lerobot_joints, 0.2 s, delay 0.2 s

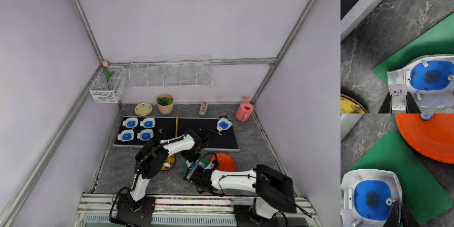R joints 71 101 51 -34 33 110, 182 -53 24, 54 -9 -83, -57 -77 -29, 6. L joints -48 114 85 -60 0 -11, 246 27 53, -2 0 -100, -60 -80 1, 18. Camera -100 89 894, 64 8 -76, 9 -100 -3
{"right_j1.pos": 71.4, "right_j2.pos": 101.1, "right_j3.pos": 51.3, "right_j4.pos": -34.2, "right_j5.pos": 32.9, "right_j6.pos": 110.4, "right_grip.pos": 6, "left_j1.pos": -48.4, "left_j2.pos": 114.3, "left_j3.pos": 84.5, "left_j4.pos": -60.1, "left_j5.pos": -0.3, "left_j6.pos": -11.5, "left_grip.pos": 19}

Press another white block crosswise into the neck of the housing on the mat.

{"right_j1.pos": 71.4, "right_j2.pos": 101.1, "right_j3.pos": 51.3, "right_j4.pos": -34.2, "right_j5.pos": 32.9, "right_j6.pos": 110.4, "right_grip.pos": 0, "left_j1.pos": -48.5, "left_j2.pos": 114.4, "left_j3.pos": 82.9, "left_j4.pos": -58.2, "left_j5.pos": -0.3, "left_j6.pos": -11.9, "left_grip.pos": 0}
